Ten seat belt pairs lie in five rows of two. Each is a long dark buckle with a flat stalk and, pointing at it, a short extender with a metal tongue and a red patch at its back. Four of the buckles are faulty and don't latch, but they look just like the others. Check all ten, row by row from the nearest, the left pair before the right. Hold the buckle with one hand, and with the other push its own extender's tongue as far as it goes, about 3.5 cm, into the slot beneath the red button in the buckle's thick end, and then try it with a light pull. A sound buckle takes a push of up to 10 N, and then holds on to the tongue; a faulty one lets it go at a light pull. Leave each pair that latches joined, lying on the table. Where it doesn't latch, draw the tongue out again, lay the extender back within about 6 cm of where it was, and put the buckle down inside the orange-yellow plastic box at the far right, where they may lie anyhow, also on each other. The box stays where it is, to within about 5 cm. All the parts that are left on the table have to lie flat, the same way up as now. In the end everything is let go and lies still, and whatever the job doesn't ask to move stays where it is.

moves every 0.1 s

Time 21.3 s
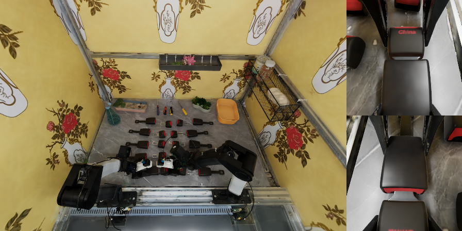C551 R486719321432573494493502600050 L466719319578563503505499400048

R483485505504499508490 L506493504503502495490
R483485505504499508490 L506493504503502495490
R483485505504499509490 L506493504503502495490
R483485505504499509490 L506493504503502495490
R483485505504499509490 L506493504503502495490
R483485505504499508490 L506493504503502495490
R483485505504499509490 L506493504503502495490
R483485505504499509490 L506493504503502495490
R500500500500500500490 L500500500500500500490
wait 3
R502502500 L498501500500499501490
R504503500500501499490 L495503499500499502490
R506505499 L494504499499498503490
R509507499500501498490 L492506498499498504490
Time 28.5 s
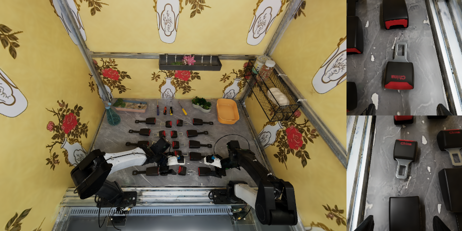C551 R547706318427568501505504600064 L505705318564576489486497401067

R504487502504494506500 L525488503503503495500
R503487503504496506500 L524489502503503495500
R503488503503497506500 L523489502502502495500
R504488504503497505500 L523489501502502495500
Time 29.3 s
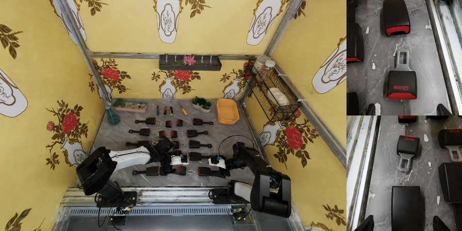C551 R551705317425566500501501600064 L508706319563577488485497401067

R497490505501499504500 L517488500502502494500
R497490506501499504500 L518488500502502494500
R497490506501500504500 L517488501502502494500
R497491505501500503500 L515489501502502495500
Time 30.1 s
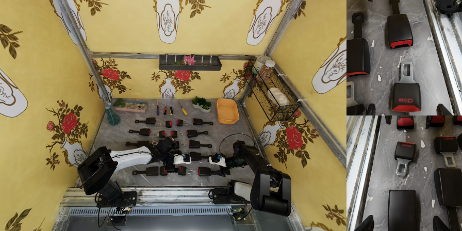C551 R551703319423563501501500600064 L513703320567574490484501401067

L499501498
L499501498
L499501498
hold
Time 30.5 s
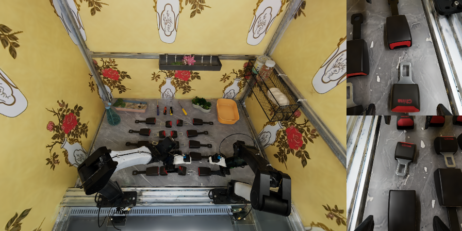C551 R551703319423563501501500600064 L513703319567573489483500401067

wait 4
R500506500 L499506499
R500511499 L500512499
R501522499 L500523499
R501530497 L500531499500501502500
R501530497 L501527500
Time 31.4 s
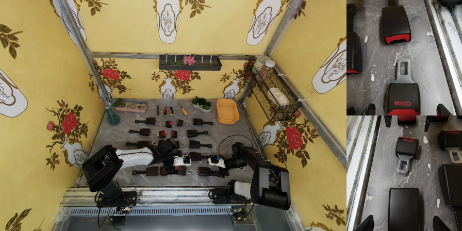C551 R551707318422563499501502600064 L513708319566574488483499401067

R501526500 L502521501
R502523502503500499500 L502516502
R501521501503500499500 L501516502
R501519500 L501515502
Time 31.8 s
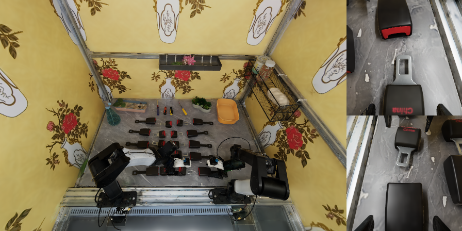C551 R551714318422563499501503600064 L513715319565575487483498402067

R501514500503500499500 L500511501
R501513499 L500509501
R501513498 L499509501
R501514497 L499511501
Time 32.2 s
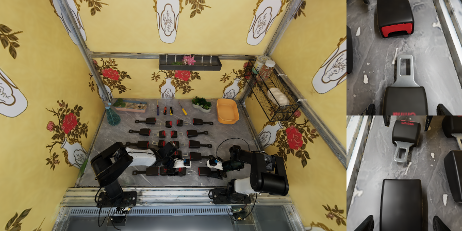C551 R551717319422563500501501600064 L514717319566574488482499402067

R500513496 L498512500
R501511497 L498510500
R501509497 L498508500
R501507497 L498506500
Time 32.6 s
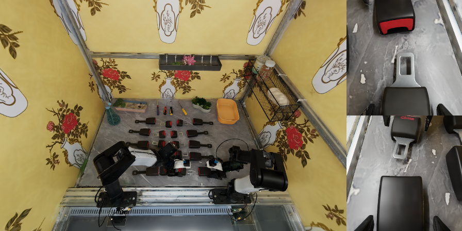C551 R551719319422563500501501600064 L514719319566574488482499402067

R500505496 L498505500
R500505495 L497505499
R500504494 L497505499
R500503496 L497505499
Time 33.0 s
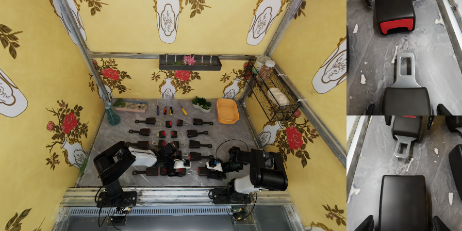C551 R551720318422563500501501600064 L514719319566574488482500402067

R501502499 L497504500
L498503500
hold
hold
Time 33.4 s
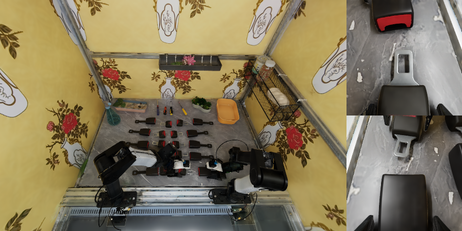C551 R551720318422563500501501600064 L513720319566574488482499402067

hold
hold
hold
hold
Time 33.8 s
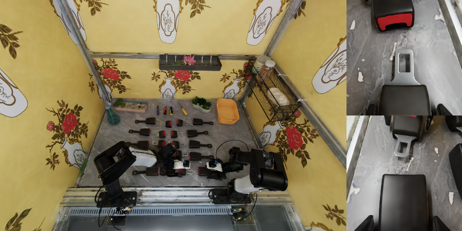C551 R551720318422563500501500600064 L513720319566574488482500402067

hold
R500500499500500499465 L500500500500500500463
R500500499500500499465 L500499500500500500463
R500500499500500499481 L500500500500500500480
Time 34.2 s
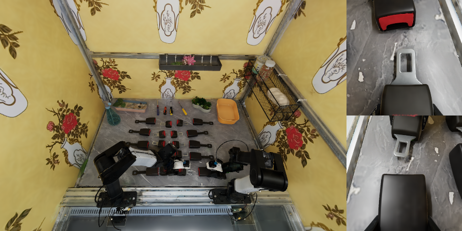C551 R551720318423563501501500600048 L513720319566574488482500402051

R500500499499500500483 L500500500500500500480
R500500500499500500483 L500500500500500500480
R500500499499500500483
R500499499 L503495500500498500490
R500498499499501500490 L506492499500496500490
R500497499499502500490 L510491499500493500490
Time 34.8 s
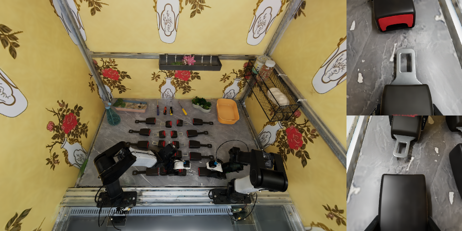C551 R551720318423564501501500600048 L514720319566575489483500401051

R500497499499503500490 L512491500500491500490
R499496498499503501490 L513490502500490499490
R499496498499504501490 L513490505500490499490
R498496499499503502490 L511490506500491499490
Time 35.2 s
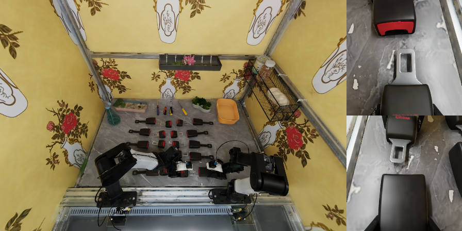C551 R551720318424565502502499600048 L516720317565576492489500401051

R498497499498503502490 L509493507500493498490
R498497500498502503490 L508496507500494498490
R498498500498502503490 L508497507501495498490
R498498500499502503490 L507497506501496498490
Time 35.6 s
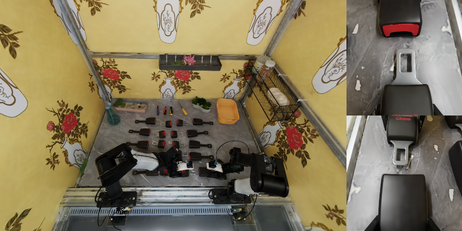C551 R551720318424565503503500600048 L517720318565576495493500400051

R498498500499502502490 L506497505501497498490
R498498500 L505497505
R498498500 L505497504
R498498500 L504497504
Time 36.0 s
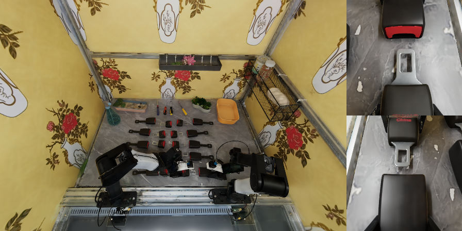C551 R551720318424565503504501600048 L518720318566575496494500400051

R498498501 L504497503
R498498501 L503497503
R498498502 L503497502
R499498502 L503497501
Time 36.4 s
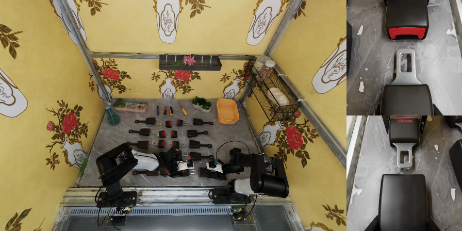C551 R551720317424565503505502600048 L518720318566575497495500400051

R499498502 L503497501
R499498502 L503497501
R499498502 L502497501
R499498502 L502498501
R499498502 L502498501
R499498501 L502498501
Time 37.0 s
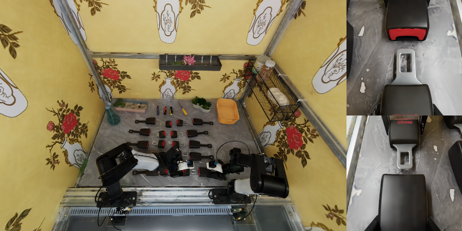C551 R551720318423564503506502600048 L519720319566575497495500400051

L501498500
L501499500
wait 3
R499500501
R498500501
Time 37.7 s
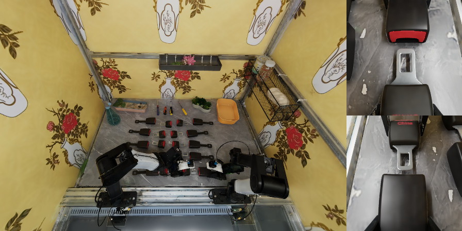C551 R551719318423564504505501600048 L519720319567575497495501400051

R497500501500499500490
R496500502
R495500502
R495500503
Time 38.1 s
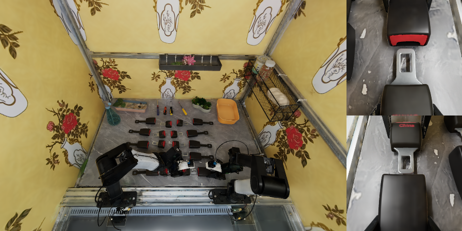C551 R549719318423564502504501600048 L519720319567575498495501400051

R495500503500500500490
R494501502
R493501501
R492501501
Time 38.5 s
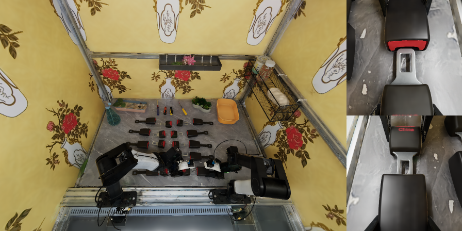C551 R548719318423564502502500600048 L519720319567575498495501400051

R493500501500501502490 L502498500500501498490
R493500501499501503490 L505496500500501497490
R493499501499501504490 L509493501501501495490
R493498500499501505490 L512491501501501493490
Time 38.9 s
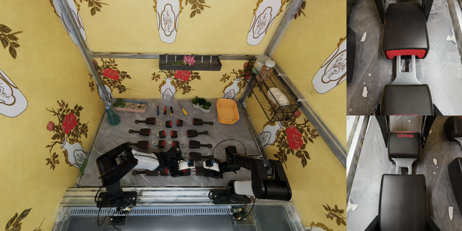C551 R546718319422563502503500600048 L520719319568574497495501400051

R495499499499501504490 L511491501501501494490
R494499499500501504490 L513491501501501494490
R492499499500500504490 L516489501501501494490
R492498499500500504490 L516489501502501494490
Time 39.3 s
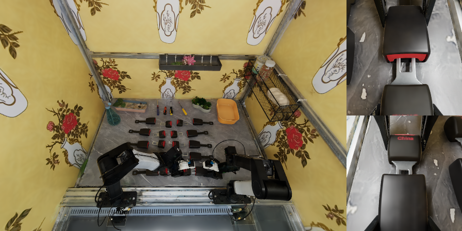C551 R545719319422562502503500600048 L520719319568573497495500400051

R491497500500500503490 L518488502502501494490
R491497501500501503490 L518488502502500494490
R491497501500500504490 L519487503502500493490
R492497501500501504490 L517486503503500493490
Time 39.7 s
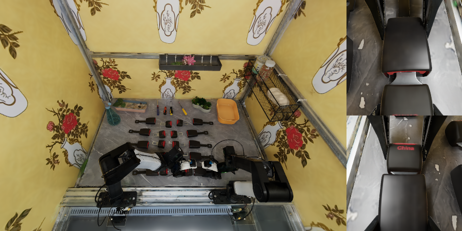C551 R543719318421561501503501600048 L522719318568573496494500400051

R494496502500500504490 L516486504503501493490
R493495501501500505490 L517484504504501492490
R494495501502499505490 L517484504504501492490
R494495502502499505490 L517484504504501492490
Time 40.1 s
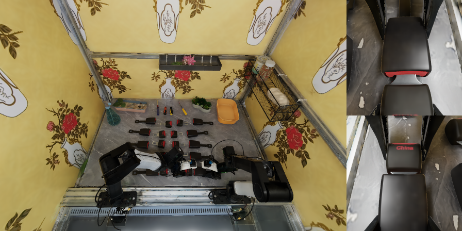C551 R543719318421562502504502600048 L522719318568573496495499400051

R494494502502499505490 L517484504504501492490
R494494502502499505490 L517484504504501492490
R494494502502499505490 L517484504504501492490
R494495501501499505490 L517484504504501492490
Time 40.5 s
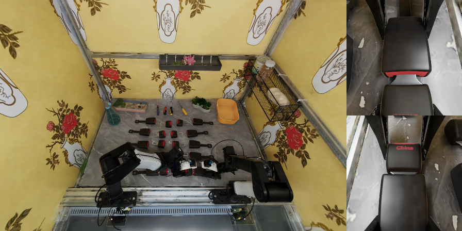C551 R543719318421562502504502600048 L522719319568573496495500400051

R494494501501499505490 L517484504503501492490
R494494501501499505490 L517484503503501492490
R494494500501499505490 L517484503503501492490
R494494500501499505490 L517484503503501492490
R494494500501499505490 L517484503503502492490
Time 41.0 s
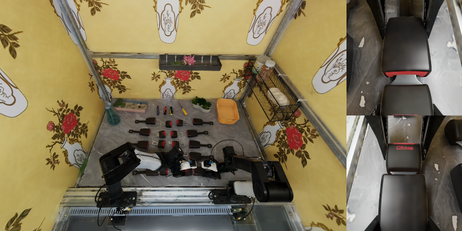C551 R543719319421562502504501600048 L522719319568573496495499400051

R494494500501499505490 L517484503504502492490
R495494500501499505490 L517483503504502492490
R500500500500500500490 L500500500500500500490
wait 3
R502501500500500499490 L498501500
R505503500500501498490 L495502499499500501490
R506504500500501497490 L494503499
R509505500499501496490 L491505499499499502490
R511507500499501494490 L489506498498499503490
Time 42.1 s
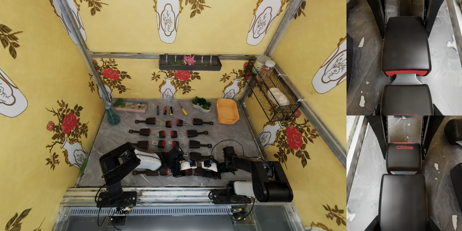C551 R543719318421561502504501600048 L522719319568573496495499400051

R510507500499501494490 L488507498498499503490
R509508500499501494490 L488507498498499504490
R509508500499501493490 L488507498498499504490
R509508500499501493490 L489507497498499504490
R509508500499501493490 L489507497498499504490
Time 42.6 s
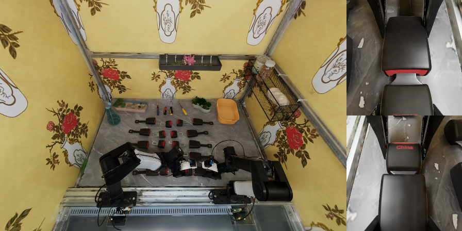C551 R544719318421561502504501600048 L522719318568573496495499400051

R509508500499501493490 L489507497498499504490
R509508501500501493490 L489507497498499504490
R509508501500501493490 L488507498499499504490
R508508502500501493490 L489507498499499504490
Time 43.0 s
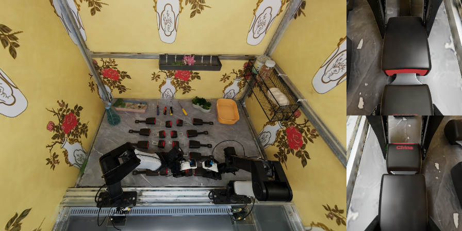C551 R544719318420560502504502600048 L523719318568573495494499400051

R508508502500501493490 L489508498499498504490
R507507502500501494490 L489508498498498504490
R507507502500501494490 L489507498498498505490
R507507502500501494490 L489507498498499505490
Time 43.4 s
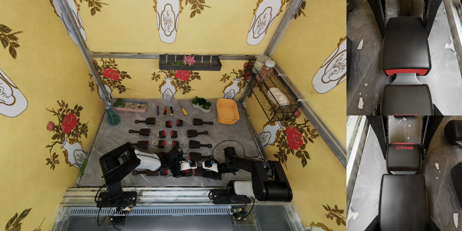C551 R544719318420560502504502600048 L523719318569572496494499400051

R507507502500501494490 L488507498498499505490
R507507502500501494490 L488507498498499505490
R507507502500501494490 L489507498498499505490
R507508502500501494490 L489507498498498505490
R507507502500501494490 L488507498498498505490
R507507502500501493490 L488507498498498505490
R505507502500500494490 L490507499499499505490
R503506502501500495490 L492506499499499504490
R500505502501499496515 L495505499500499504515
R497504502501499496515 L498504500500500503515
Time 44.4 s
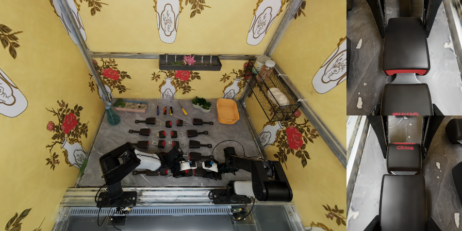C551 R544719318421562502504502600055 L522720318568573495494498400058

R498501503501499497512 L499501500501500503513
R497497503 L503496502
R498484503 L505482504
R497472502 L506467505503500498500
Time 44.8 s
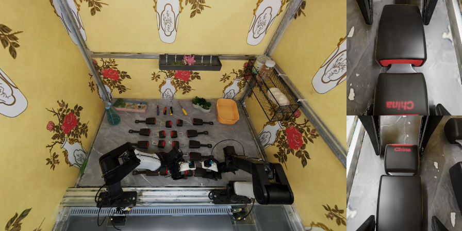C551 R544719319422563502504500600061 L520721317565576493495496400065

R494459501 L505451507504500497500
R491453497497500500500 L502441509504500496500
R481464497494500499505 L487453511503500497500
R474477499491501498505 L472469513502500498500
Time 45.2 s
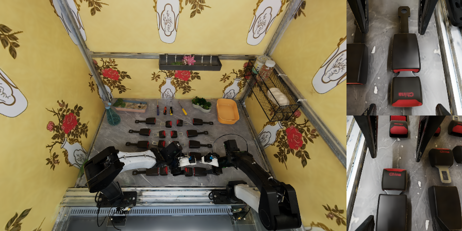C551 R540703321422563504500493600064 L518705319568573497496500400065

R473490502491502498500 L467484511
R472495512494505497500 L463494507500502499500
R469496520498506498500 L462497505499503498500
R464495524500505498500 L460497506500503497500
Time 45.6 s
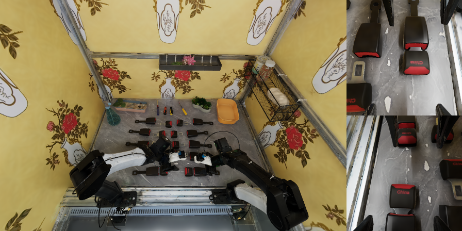C551 R532702320425566497498503600065 L505703324568573499499499400065

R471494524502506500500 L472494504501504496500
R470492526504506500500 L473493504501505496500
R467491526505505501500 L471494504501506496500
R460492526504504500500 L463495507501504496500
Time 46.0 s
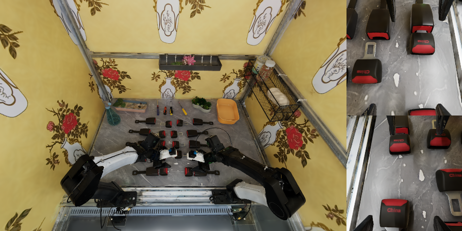C551 R523703324428569496500505600065 L494702328569572500501499400065

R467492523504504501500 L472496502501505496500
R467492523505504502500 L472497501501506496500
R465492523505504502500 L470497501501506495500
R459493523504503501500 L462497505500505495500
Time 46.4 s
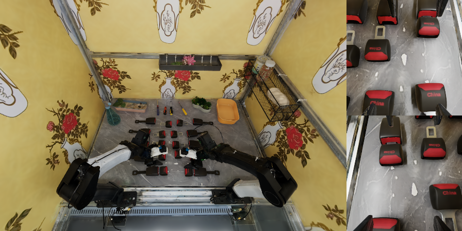C551 R515703328430571497501505600065 L482702331571571501502499400065

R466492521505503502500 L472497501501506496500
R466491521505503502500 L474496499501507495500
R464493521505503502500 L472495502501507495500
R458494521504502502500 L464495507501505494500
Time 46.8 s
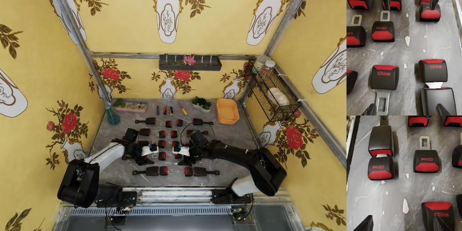C551 R506704333432573498502505600065 L470703333572570501502499400065

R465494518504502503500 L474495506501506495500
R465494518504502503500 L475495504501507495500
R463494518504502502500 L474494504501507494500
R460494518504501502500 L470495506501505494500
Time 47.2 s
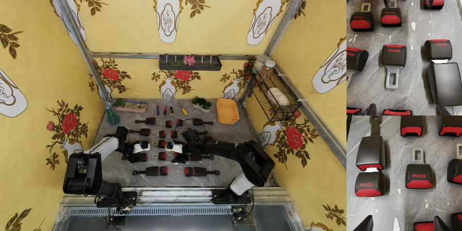C551 R497704337433574498502504600065 L459703337573568501501500400065

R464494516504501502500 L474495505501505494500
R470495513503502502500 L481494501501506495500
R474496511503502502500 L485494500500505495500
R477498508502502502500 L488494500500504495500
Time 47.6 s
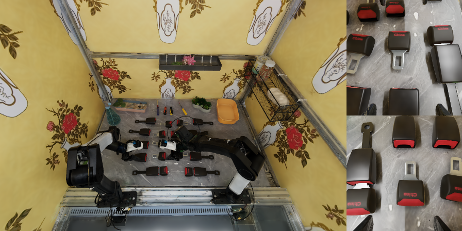C551 R490704340434575499502503600065 L451703339574567500499501400065

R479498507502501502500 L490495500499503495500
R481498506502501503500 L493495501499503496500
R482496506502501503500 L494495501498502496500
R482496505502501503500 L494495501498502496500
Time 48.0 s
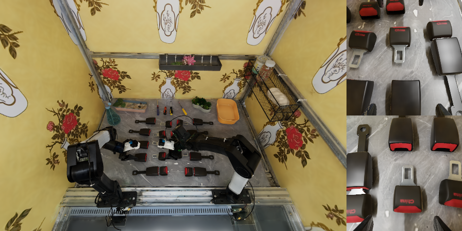C551 R488705342434575500503503600065 L447703340575566500498502400065

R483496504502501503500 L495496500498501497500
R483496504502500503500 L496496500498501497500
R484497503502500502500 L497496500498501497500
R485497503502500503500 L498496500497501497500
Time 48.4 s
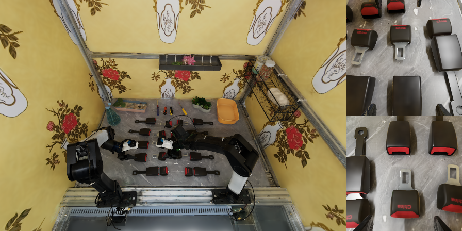C551 R486704343434575500503503600065 L445703340575566500497503400065

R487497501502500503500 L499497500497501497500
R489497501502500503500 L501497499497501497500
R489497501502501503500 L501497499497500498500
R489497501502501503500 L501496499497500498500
